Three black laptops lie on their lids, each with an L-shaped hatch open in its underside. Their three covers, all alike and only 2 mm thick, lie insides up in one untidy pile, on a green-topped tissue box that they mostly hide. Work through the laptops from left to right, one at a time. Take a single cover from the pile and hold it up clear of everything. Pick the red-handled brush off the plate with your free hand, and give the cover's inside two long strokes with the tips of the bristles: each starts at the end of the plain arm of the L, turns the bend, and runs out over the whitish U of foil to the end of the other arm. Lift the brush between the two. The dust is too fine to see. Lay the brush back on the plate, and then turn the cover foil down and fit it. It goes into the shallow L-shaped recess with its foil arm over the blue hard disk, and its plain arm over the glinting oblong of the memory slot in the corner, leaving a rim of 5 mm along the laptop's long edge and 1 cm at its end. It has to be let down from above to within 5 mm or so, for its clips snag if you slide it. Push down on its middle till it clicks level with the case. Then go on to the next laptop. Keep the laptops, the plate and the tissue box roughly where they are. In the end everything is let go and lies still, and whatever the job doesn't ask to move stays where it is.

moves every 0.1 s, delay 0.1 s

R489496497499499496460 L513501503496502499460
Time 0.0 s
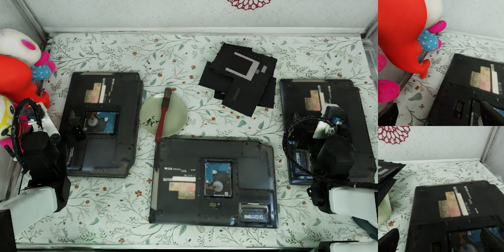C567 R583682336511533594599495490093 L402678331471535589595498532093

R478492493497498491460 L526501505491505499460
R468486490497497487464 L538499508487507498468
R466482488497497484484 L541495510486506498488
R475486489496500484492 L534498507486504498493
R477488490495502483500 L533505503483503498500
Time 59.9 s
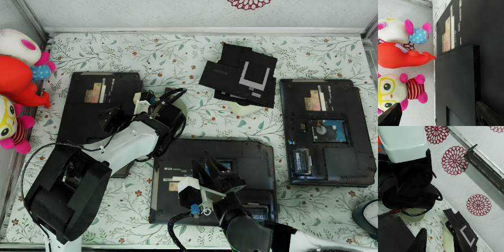C567 R500650295456509589564433538030 L441681332422537550542591498085

L513479495497501494460
L505487497494501488460
L501490500492502481460
L496493500490502476463
L490499500488501473485
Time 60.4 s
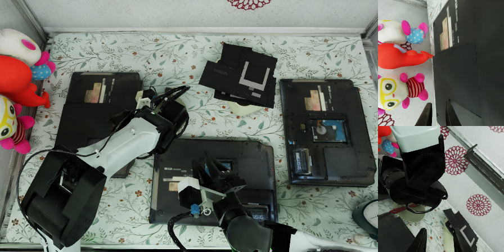C567 R500650295456509589564433538030 L442677331426547548549587492007

L489505498486502473500
L491510497485503473500
L493510496485504473500
L494507497486504472500
L495505498487504472500
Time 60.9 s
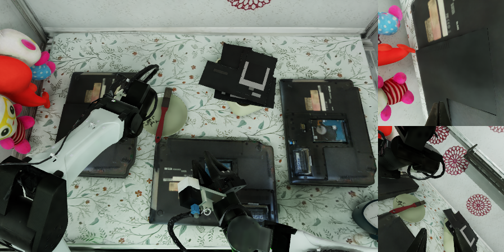C567 R500650295456509589564433538030 L432681331441573534572567481000

L497503498488504471500
L498501499488504471500
L499497500489504471500
L499496501489503471500
L499498500488504472500
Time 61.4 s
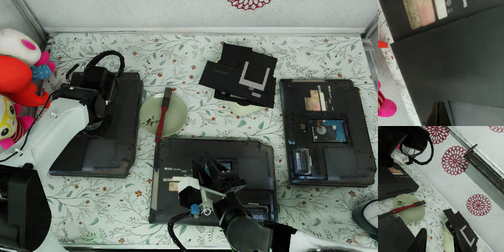C567 R500650295456509589564433538030 L423685330465592519588539475000

L500502499488504473500
L502505497488504476500
L505503496490504479500
L507500499493503483500
L507497501496503487500
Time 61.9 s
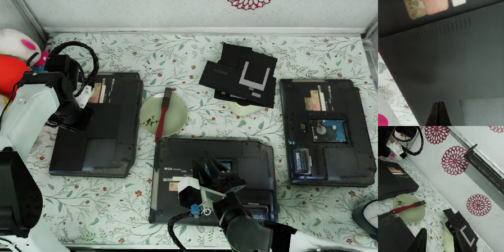C567 R500650295456509589564433538030 L416688330488599506595513473000

L506496503498502489500
L505496504499501491500
L503496505499500491500
L504495505499500492500
L506495504500501493500
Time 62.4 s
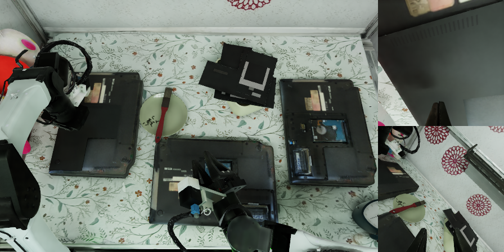C567 R500650295456509589564433538030 L414689330495600502596505473000

L509495503501501494500
L510494503501502495500
L510494503501501495500
L510494503501501495500
L509495503501501496500
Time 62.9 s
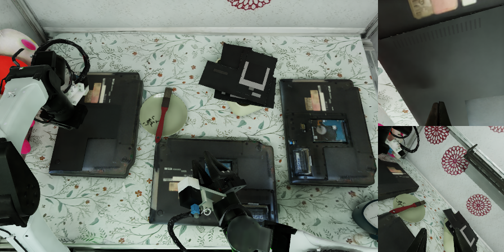C567 R500650295456509589564433538030 L414689331498600502596503473000

L506497502501501497500
L504498501
L502499500
hold
hold
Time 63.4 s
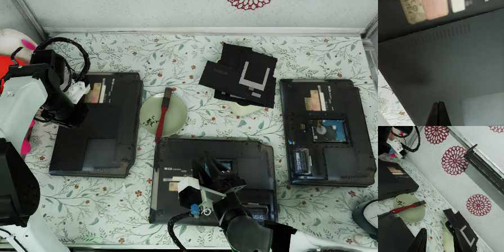C567 R500650295456509589564433538030 L415688331501600502596499473000

hold
L499503502
L499507503501500501500
L499512502
L499518502
L499522498
L499523496498500500500
L499524495497500500500
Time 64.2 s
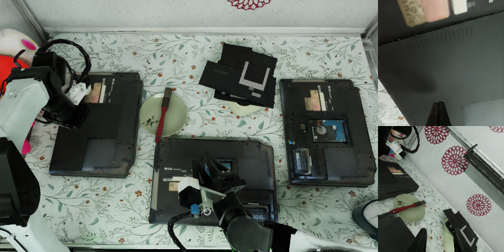C567 R500650295456509589564433538030 L415691332501600503596500473000

L499524496496500500500
L500531494495500500500
L501536491493500500500
L501539489492500500500
L501544486491500500500
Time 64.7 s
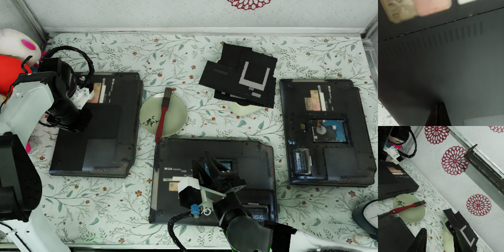C567 R500650295456509589564433538030 L415696331501600501596499473000

L501547485490500500500
L501551483489500499500
L500553482489500499500
L501555481488500499500
L502556481488500499500
L502557482488500499500
L502559481488500499500
L502559481488500499500
L502559481488500499500
L502560480488500499500
L502562479487500499500
L502564479487500499500
L502565478487500499500
L502567477486500499500
L503567477486500499500
L503567477486500499500
L502567477486500499500
L502567477486500499500
L502567477486500499500
L502567477486500499500
L502567477486500499500
L502567477486500499500
L502567477486500499500
L502567477486500499500
L502567477486500499500
L502567477486500499500
L502567477486500499500
L500500500500500500500
hold
L500504498
L500505498
R506502507496500503508 L503495497501500500500
R512504515492500507508 L506485495504499500500
R519507523487500511500 L519480499509498499540
